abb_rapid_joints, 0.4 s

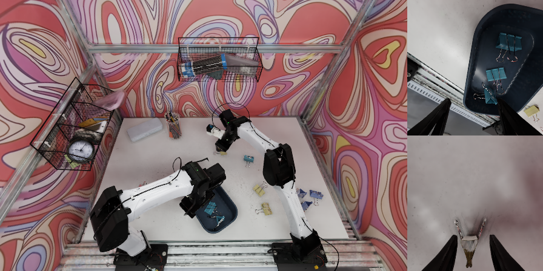R joints 27 143 129 -58 -10 -30, 487 -31 53, 21 28 -94, 85 -53 3, 47. L joints -56 88 71 -73 0 -100, 145 86 123, -1 1 -100, 70 -72 -1, 69. Camera -124 63 884, 64 0 -77, -1 -100 0
T_ROB_R: MoveAbsJ [26.8,143.2,129.1,-58.0,-10.0,-30.4], vmax, fine, tool0;
T_ROB_R: g_MoveTo 47.0;
T_ROB_L: MoveAbsJ [-56.2,88.3,70.6,-72.7,-0.1,-99.7], vmax, fine, tool0;
T_ROB_L: g_MoveTo 68.8;

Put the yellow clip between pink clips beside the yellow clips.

T_ROB_R: MoveAbsJ [27.2,143.3,127.7,-57.7,-9.8,-30.4], vmax, fine, tool0;
T_ROB_R: g_MoveTo 46.9;
